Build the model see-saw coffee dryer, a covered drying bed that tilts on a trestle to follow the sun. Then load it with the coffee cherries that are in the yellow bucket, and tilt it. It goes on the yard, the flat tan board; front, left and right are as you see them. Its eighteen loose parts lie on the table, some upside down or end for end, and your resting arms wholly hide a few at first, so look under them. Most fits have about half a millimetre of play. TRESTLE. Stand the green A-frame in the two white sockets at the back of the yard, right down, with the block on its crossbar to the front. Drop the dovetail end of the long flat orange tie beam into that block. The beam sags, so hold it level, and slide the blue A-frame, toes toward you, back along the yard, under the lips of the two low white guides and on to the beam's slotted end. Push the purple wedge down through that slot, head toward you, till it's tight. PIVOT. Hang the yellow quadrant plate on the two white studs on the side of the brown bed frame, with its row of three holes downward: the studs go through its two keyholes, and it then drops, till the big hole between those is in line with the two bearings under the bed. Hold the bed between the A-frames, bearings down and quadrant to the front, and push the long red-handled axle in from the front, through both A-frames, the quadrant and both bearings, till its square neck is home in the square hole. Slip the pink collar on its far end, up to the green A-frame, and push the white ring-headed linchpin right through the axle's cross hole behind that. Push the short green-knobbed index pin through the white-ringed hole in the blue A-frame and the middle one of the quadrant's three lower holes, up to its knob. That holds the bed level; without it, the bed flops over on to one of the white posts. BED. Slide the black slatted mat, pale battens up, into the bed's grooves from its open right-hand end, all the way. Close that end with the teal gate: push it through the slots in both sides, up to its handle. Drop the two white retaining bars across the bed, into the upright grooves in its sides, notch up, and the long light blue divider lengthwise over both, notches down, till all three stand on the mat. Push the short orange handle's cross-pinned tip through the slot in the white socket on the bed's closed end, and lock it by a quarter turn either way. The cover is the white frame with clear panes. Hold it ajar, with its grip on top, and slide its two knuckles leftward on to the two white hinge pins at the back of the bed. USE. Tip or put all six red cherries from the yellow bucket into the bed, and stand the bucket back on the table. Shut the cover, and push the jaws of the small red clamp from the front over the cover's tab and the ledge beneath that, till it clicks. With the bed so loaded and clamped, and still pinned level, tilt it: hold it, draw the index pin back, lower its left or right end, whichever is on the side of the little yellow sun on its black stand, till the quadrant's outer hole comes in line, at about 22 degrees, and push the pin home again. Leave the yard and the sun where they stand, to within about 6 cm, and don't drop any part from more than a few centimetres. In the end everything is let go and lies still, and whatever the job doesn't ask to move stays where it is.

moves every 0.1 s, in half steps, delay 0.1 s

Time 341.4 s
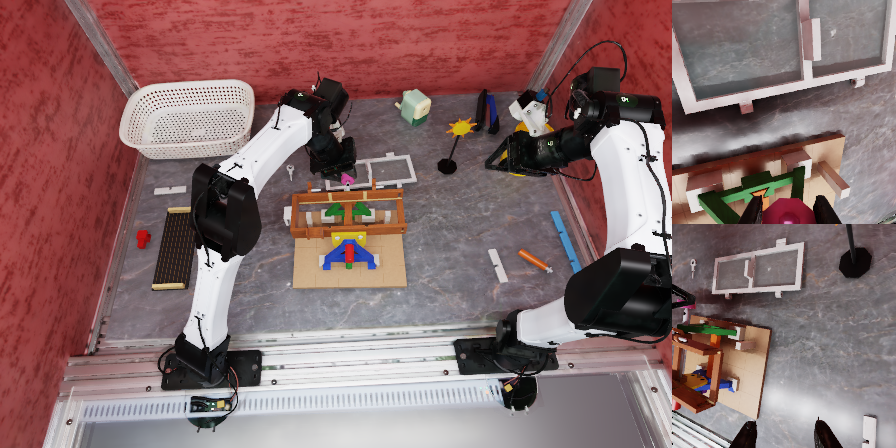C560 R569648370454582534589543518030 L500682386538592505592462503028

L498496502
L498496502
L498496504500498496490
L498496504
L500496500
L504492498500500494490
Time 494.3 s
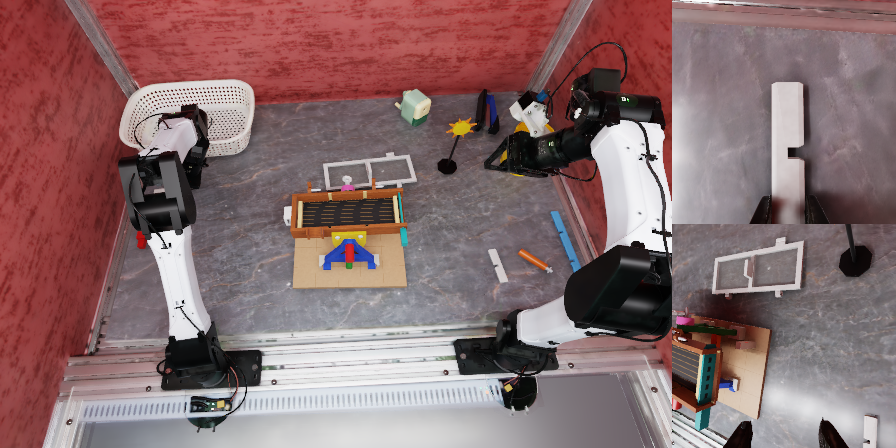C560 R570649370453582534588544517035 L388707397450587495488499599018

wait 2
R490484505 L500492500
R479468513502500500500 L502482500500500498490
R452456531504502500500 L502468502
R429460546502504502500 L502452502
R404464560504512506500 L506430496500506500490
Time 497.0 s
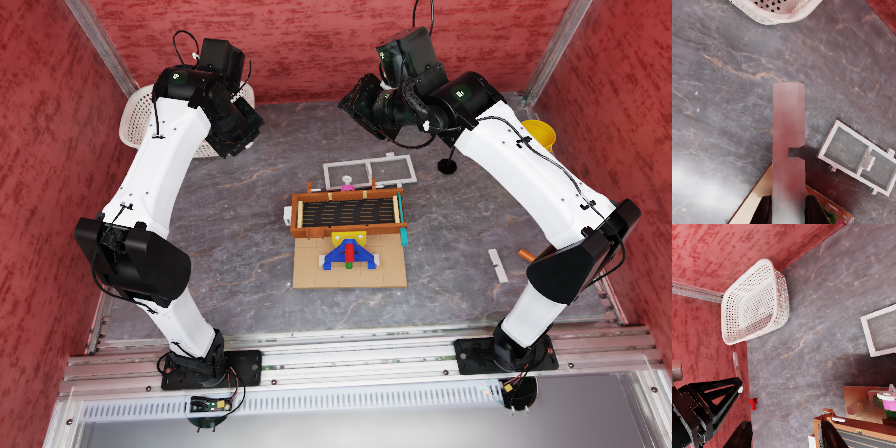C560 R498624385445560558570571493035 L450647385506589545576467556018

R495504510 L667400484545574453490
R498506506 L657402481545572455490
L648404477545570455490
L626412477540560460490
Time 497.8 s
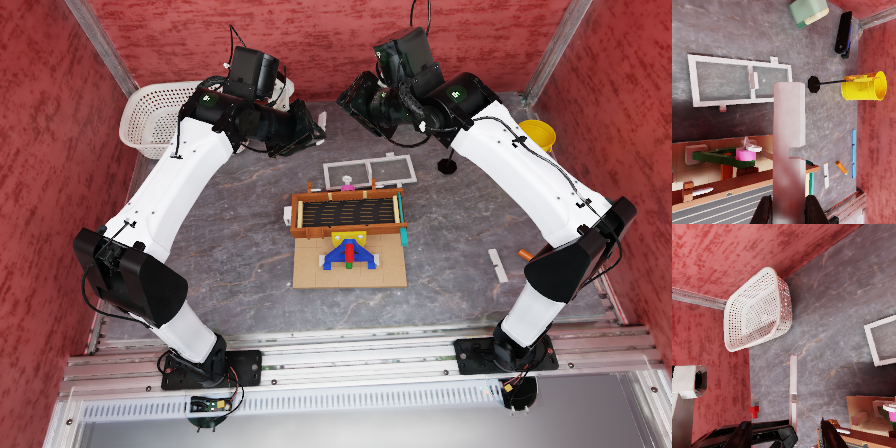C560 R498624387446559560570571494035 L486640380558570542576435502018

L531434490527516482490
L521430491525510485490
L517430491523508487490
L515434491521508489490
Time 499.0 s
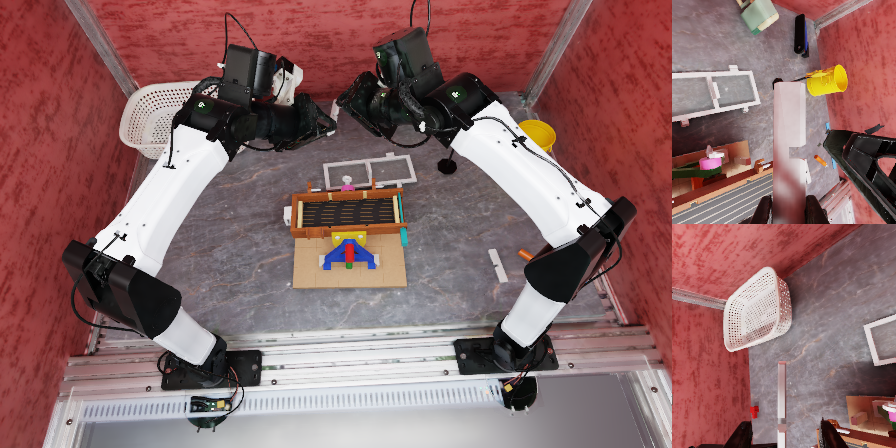C560 R498625386446559560570571494035 L491631378568558545569429487018

L500508502
L498508502
L498510502
L498510502
L500508502
L500508502
L500508502
L498506502
L498504500
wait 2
R491506510
R483512517502500500500
R481514521
R478516525
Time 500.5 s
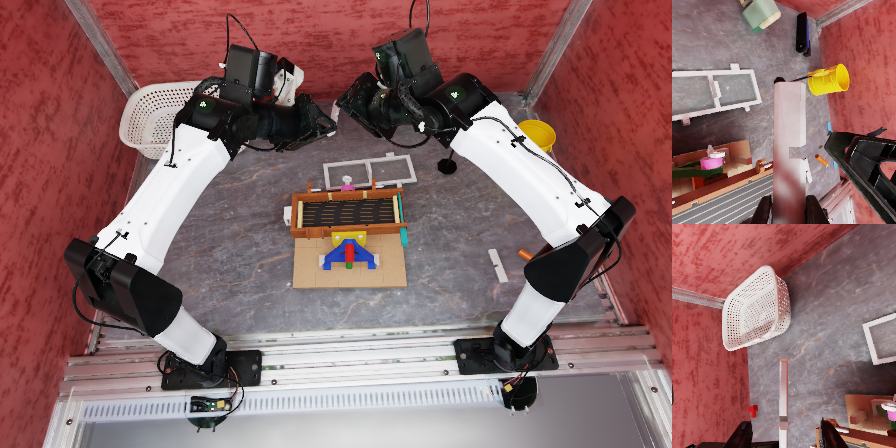C560 R497625387446560559571570494035 L491631378568559544570429487018

R478514525
R478508525
R479506523
R479504523506500502500
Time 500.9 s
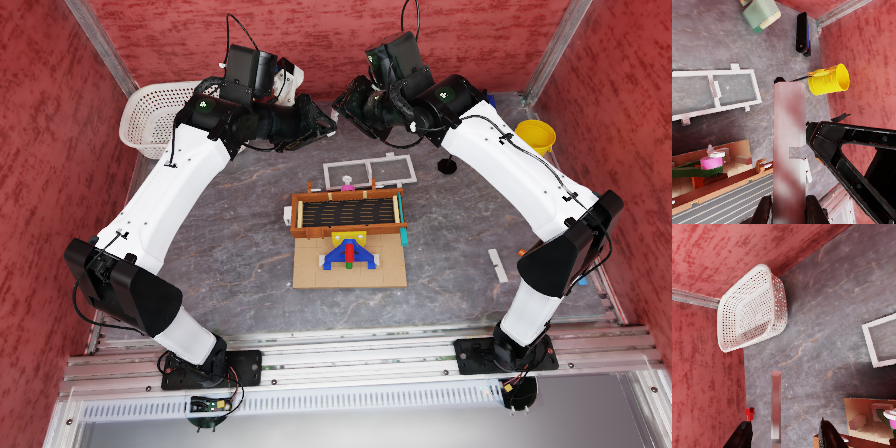C560 R496629389447561559571570493035 L491631378568559544570429487018

R481500521506500502500
R483498519506500502500
R483498517506500502500
R485492515506500502500
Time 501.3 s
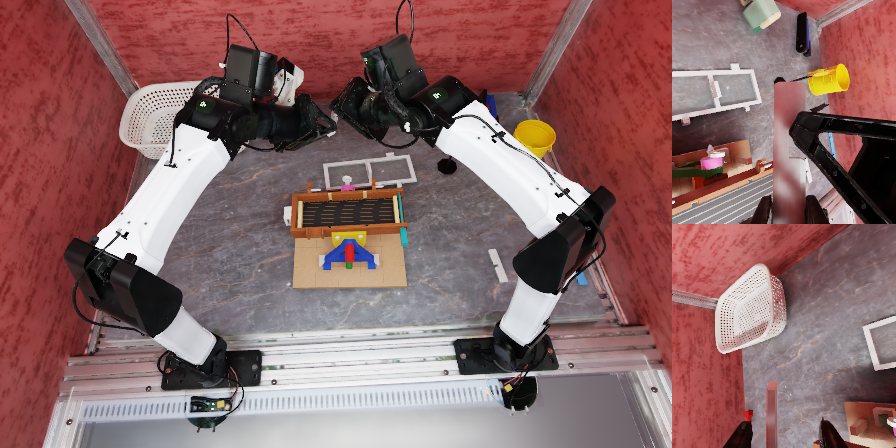C560 R495631390447561559572569493035 L491631378568559544570429487018

R487490513506500502500
R487490511506500502500
R489486511506500502500
R489486511506500502500
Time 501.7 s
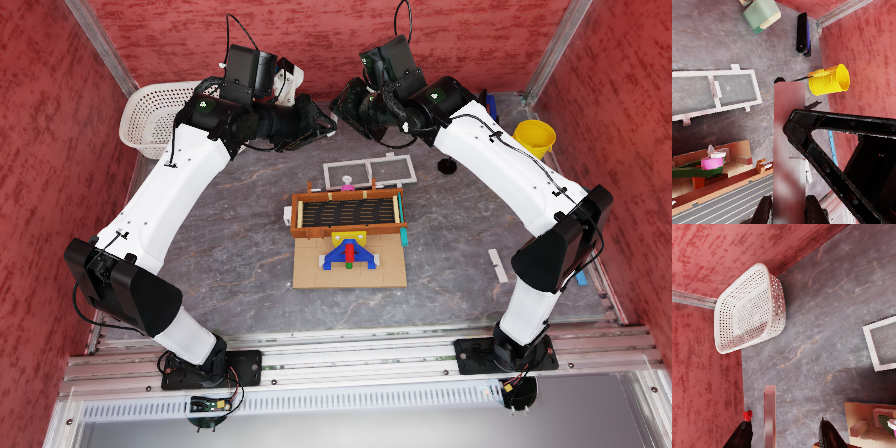C560 R494631391447561558572569492035 L491631378568559544570430487018

R491486510506500502500
R494490506
R498494504
R500496502504502500464
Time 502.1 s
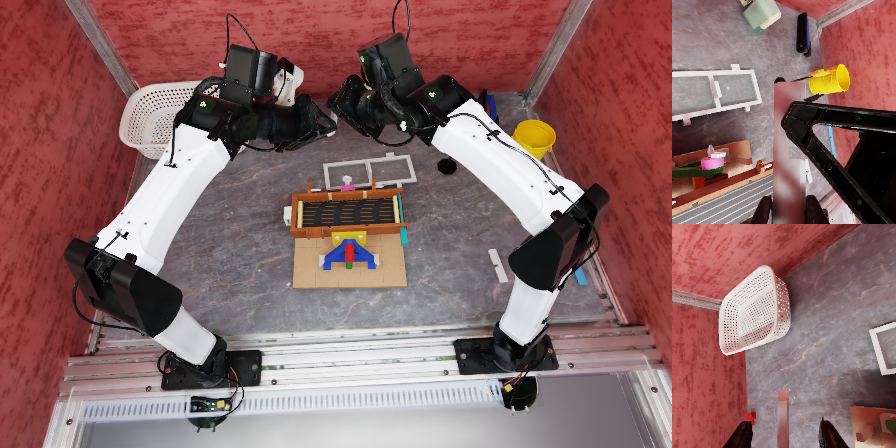C560 R493630392446560559571570494035 L491631378568559544570430487018

R502498502502502500464
R502500502500502500485
R500500500500500500495
R500500500500500500495
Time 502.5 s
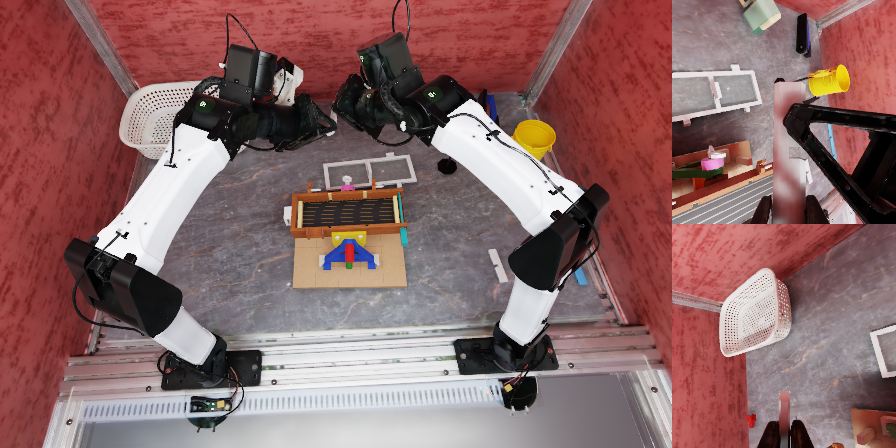C560 R493630392446559560571570494005 L491631378567559544570430487018

R500500500500500500495
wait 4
R500500498 L500498500500500498519
L498496500500500498519
L500496500500500498516
L502496498
L494492492
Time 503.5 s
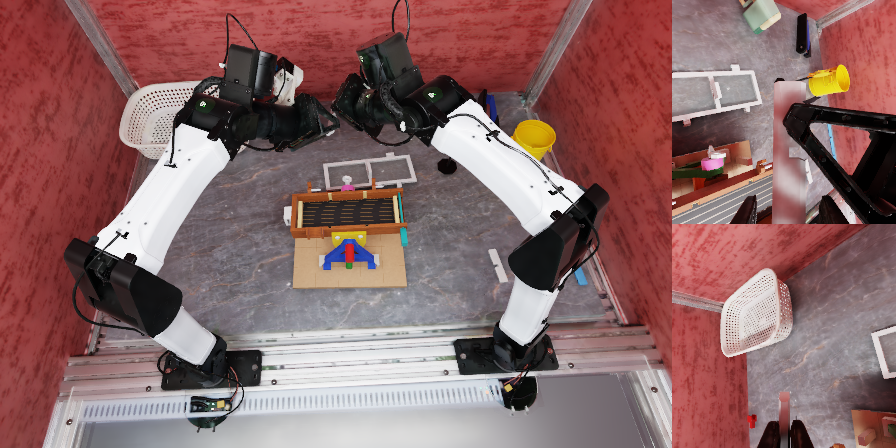C560 R493629392446559560571571495005 L491631378567559544570430487035

L487486487
L479478483
L473470476
L466456470
L462442464506504496500
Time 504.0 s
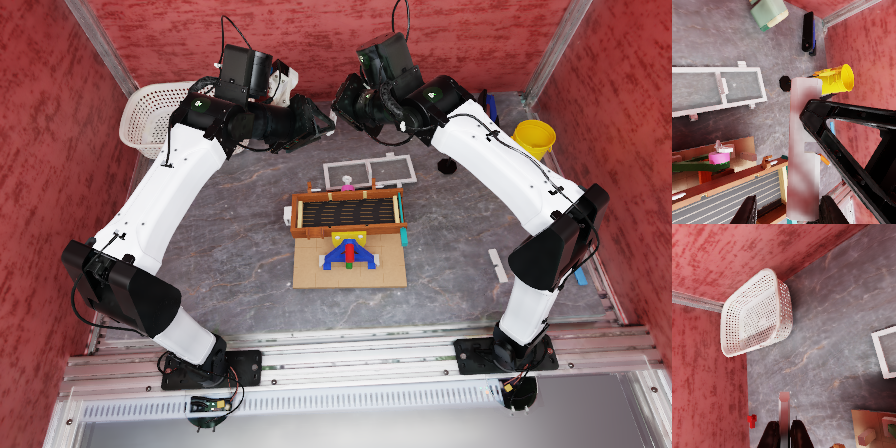C560 R492629392446559560571571495005 L488632377566561544571430490035

L446442461508504500500
L436446462508504502500
R500492494498500496495 L420476469507504510500
R501484490498500494495 L411504477505504516500
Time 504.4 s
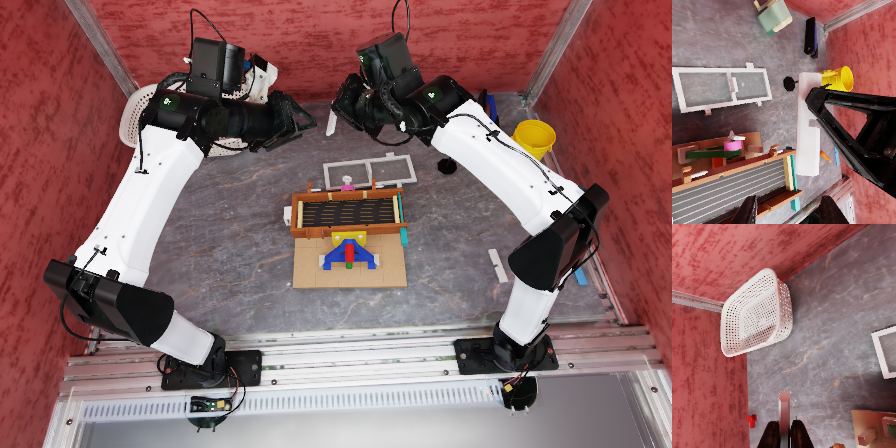C560 R493629392446559560571570495005 L479626374565561546572431491035

R497494476493502486495 L399536482503504522500
R494514466489504475495 L391560484500504526500
R493554451484504461495 L381578475496506530500
R497586442481504449495 L376582469494508530500
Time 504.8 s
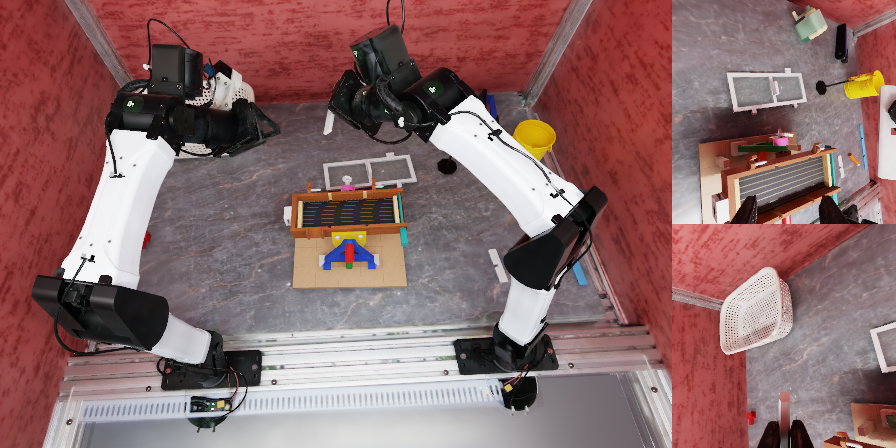C560 R491626388449562560574567495005 L461633374556568548579439494035

R504600436481502441495 L382570457494512528500
R510598436484500437495 L391560445494514526500
R514588437490498435495 L415544439497516520500
R518582439492494433495 L432534438497516516500
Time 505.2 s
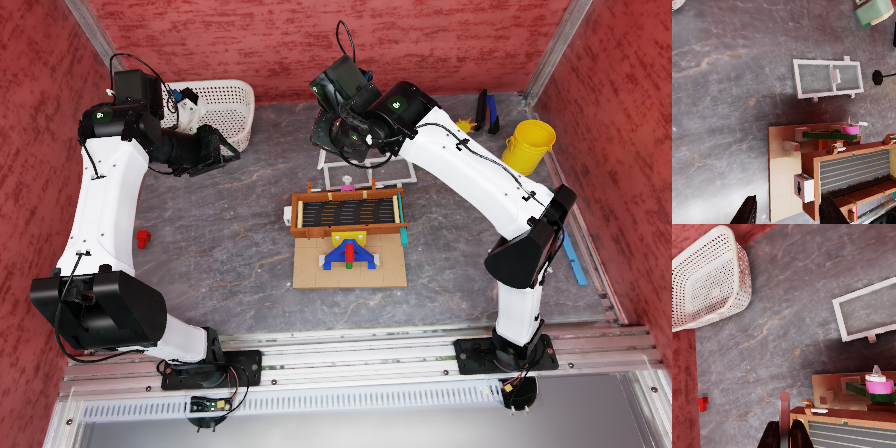C560 R487639377466577554589545492005 L440646370545578544587450499035

R519578443496490432495 L453522445497514510500
R519574449496486432495 L467514452498512506500
R522572459498486436495 L486506465500512504500
R522568467500486440495 L500500474500510500500
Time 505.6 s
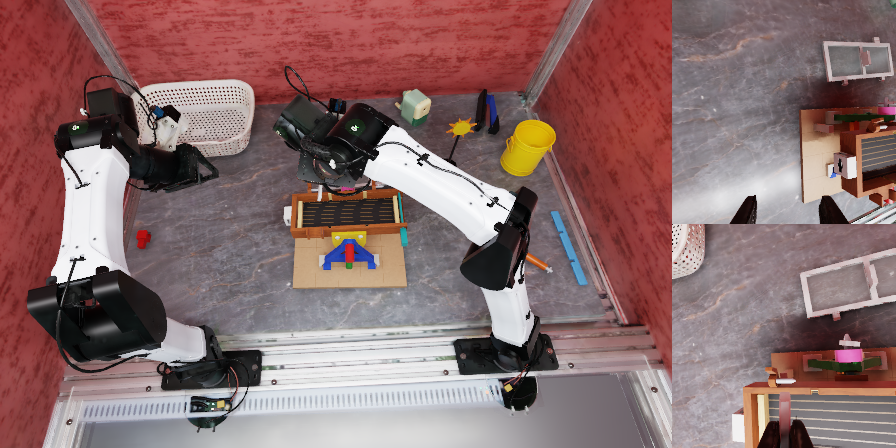C560 R485649368483585550598522497005 L431650365541581541590456498035

R525560479501490454495 L507496482502508498500
R523552491500494466495 L509494485
R524542499501498476495 L509494486
R522538503501500482495 L507494486
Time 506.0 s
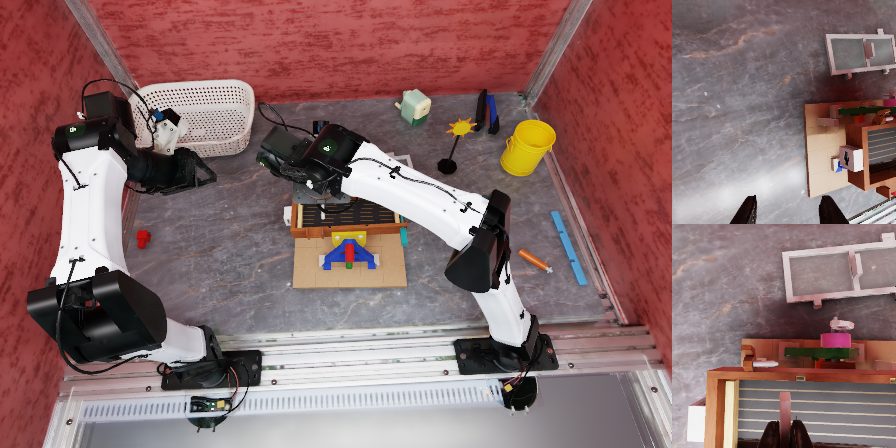C560 R486658363498587549600500503005 L430651363541582540590457495035

R516532503501500486495 L507494488
R512524503500498492495 L504496492
R512518505502500494495 L504498496
R514518503502500494495
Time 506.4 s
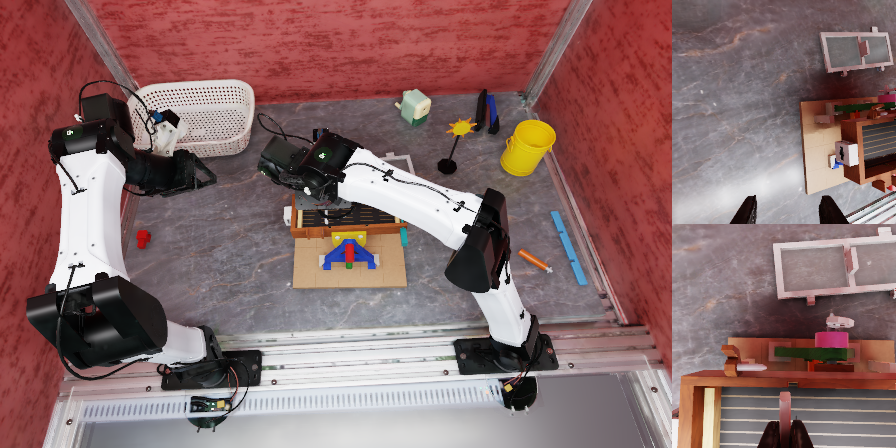C560 R487664364502587549600495504005 L430650361543581540590456493035

R512502503
R512492503
R512488501
R514488501
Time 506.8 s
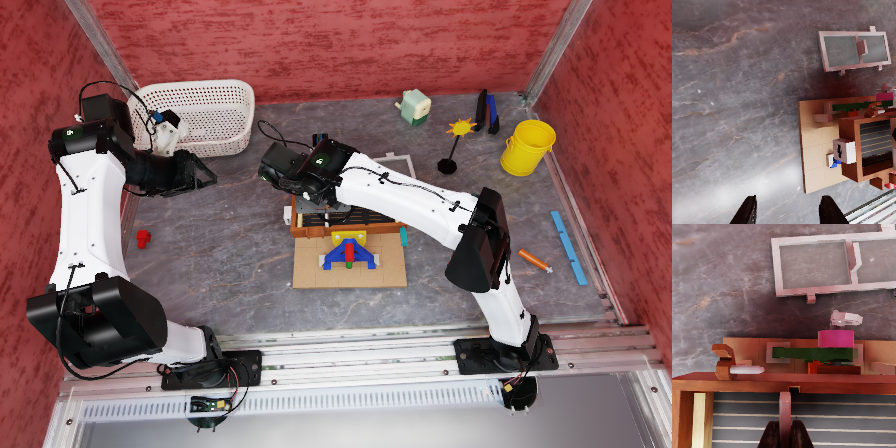C560 R487667364503587549600494504005 L431650361543581540589455493035

R514488501
R514488501
R512490501
R512490501
R510492499
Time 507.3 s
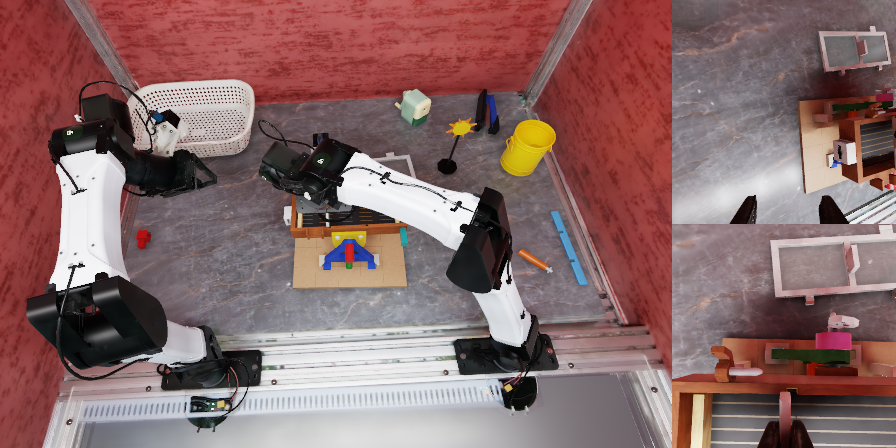C560 R487666364503587550600494504005 L431650361543581540589455493035

R508496498
R504500498
R502504498
hold
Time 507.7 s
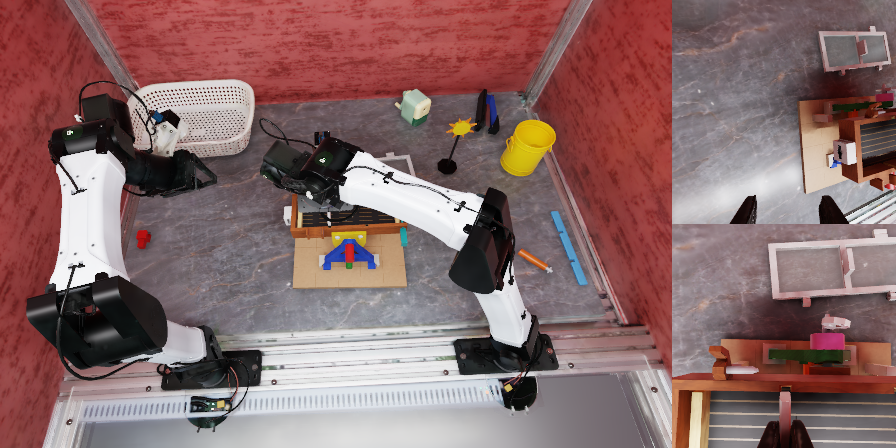C560 R488665364504587550600493504005 L431650361543581540589455493035

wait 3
R498506502500500498495
R498512502500502496495
R498510502
R498510502
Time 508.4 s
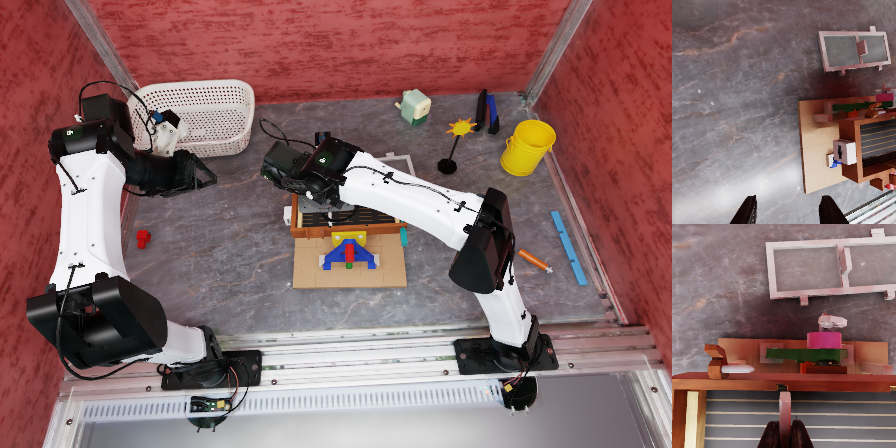C560 R489665364504587550600493504005 L431650361543581540589455493035

R496510504
R494510504
R492510504
R492510504
R494512504
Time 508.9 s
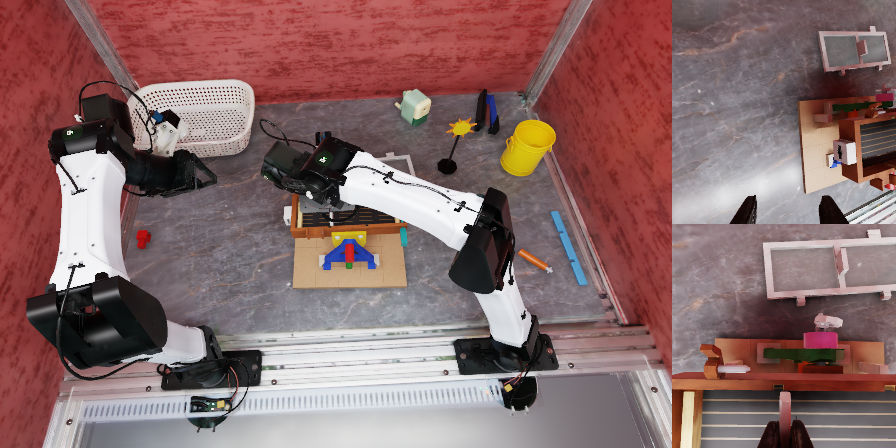C560 R489665364505586550600492504005 L431650361543581540589455493035

R496514502
R496510500
R498506500
hold
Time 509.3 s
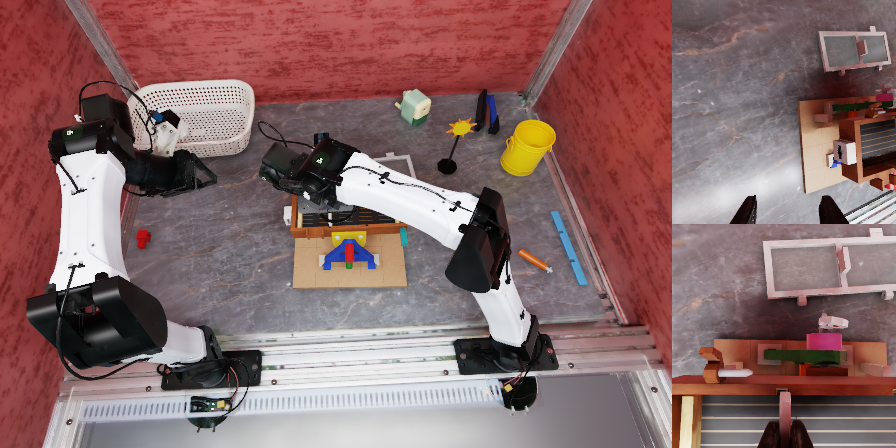C560 R489666364506586550600491503005 L431650361543581540589455493035

hold
hold
R498498500
R496500498498500500495
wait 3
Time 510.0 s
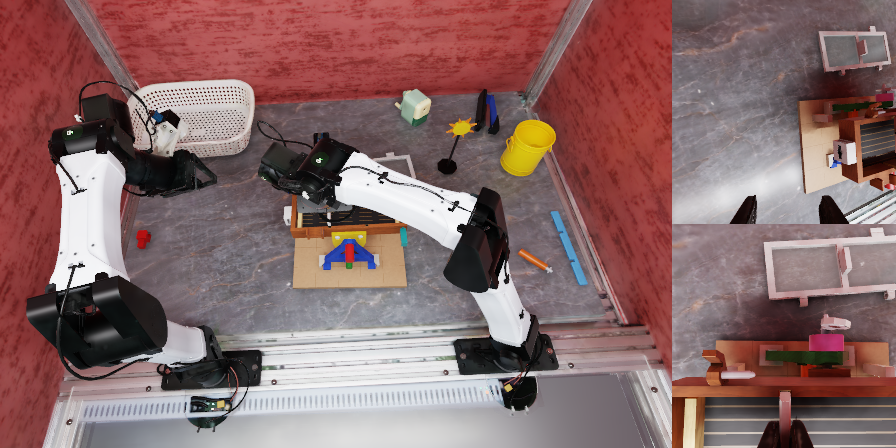C560 R488666364506586550600491503005 L431650361543581540589455493035

R500502496
hold
hold
hold
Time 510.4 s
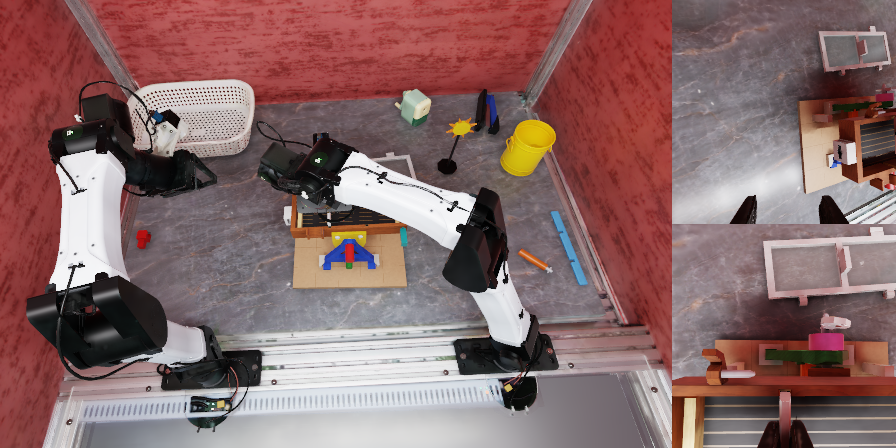C560 R488667364507587550600491503005 L431650361543581540589455493035

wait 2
R498502498
R498506498
R498510500
R500514500
R500518500
R502522500
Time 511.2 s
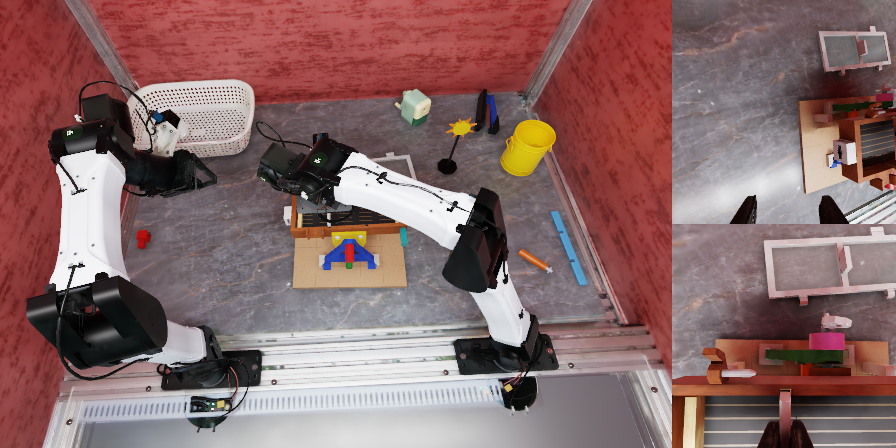C560 R488667364507587550600491503005 L431650361543581540589455493035

R502522500
R502522500
R502522500
R502518500
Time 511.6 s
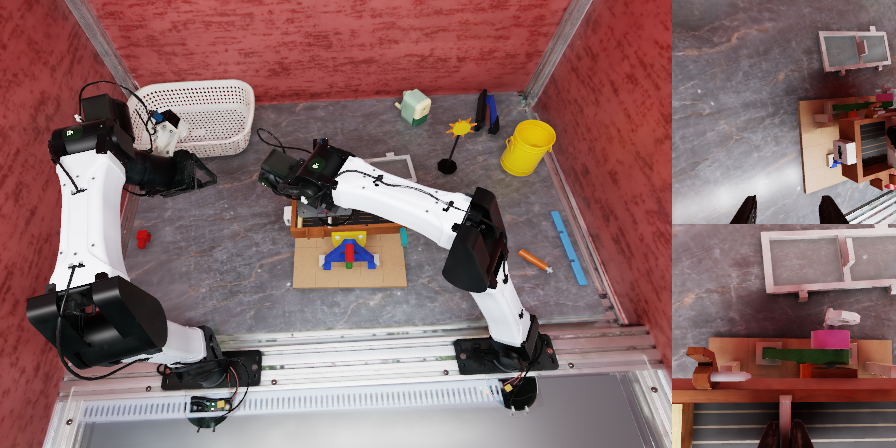C560 R488671364508587549599489503005 L431650361543581540589455493035

R500508500
R500504500
R502506502
R502508500
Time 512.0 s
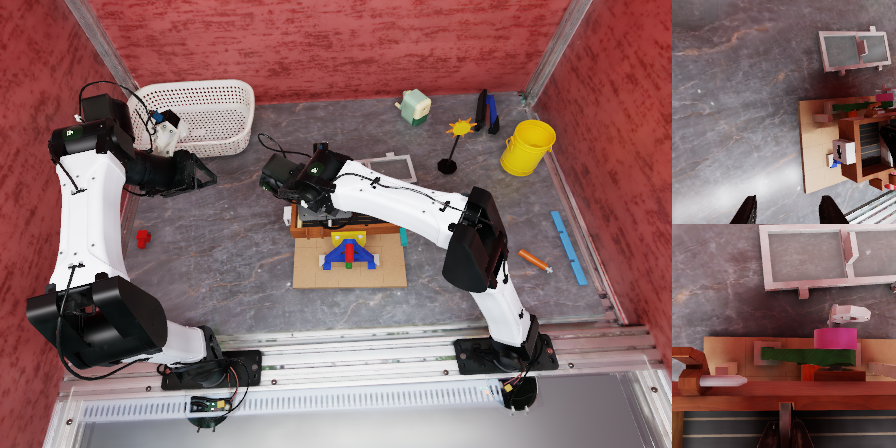C560 R489673364509587549599489503005 L431650361543581540589455493035

R500500500500500500495
hold
hold
hold
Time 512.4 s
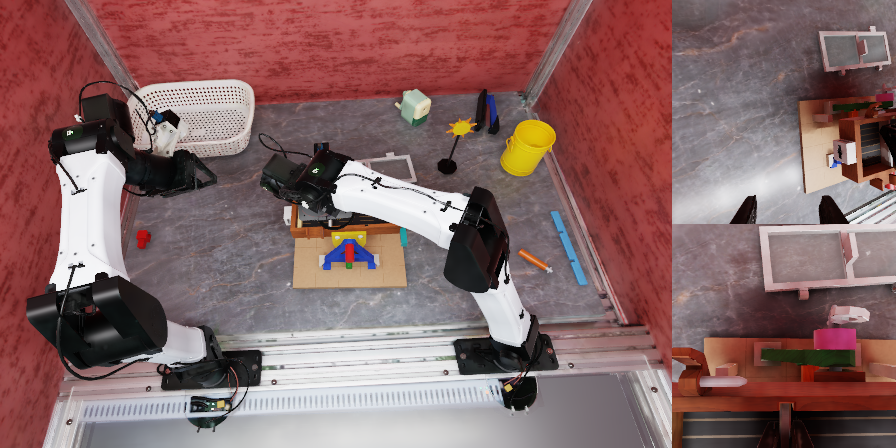C560 R489673364508587549599489503005 L431650361543581540589455493035

hold
hold
R500500500500500502525
R500500500500500502525
R500500500500500502519
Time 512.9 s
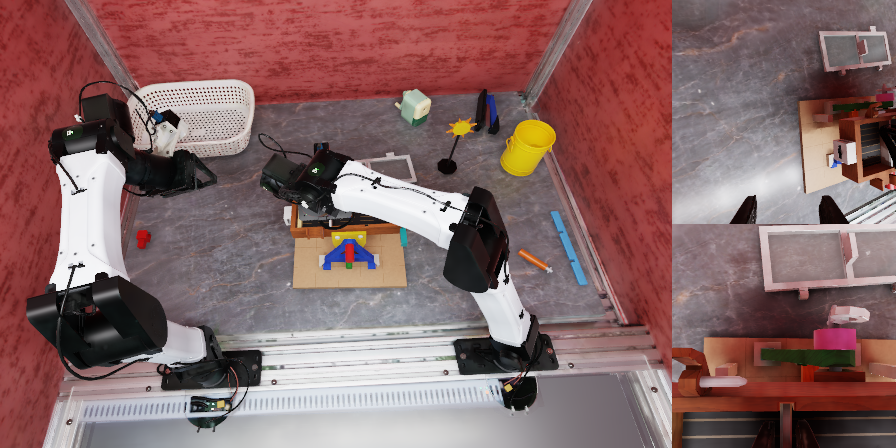C560 R489673364508587549599489503019 L431650361543581540589456493035

hold
R498492494
R499482488
R499468480
